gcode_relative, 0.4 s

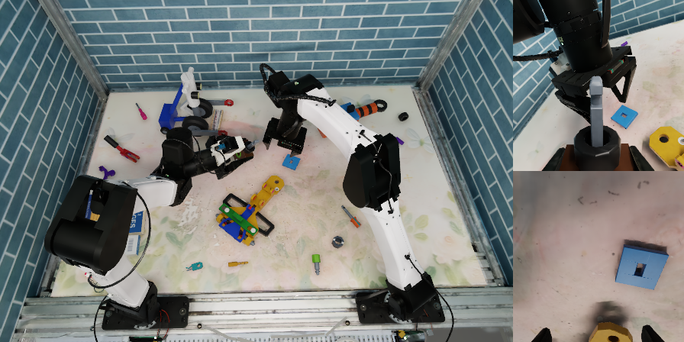R 418 -38 81, 3 16 -99, -30 -94 -16, 66. L 372 59 152, 43 -88 -21, -86 -33 -38, 48. Camera -100 31 833, 51 0 -86, -2 -100 -1

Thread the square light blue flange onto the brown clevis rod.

T1 G91 G1 X0.2 Y-8.8 Z-3.1 A-2.2 B0.5 C-3.1 S66.0
T2 G91 G1 X-2.4 Y-4.4 Z8.2 A-0.5 B-3.6 C1.3 S33.9
